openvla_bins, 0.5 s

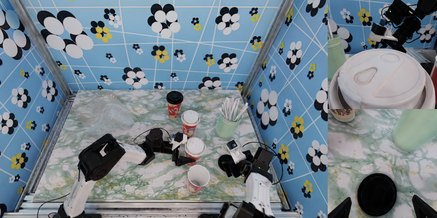R 319 236 859, -14 -4 99, 90 -43 11, 90. L 130 190 831, 99 13 -5, -13 75 -65, 90. Camera 885, 0 -64 -77

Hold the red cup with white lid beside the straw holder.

111 105 100 125 111 106 255 128 128 128 128 128 128 231
